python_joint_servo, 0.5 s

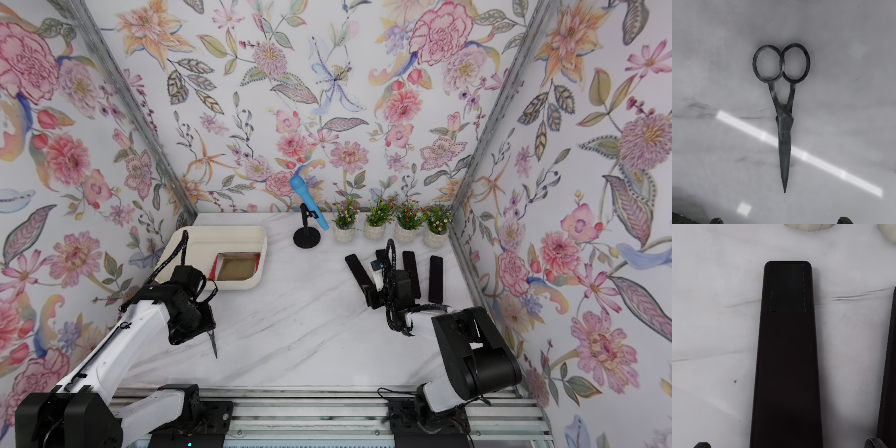R joints 13 88 27 26 -9 -5, 361 -192 64, 75 33 -57, 40 -92 -1, 68. L joints -1 66 47 -64 -4 -29, 190 315 105, 10 7 -99, 48 -88 -1, 51. Camera -112 -68 870, 68 0 -73, 0 -100 0
right.servo_j([0.228, 1.541, 0.467, 0.461, -0.151, -0.095])
right.gripper.move(0.068)
left.servo_j([-0.011, 1.154, 0.816, -1.125, -0.066, -0.499])
left.gripper.move(0.051)

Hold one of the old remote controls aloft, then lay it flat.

right.servo_j([0.253, 1.850, 0.493, 0.742, -0.127, -0.082])
right.gripper.move(0.062)
left.servo_j([0.031, 1.355, 0.606, -0.814, 0.003, -0.454])
left.gripper.move(0.050)
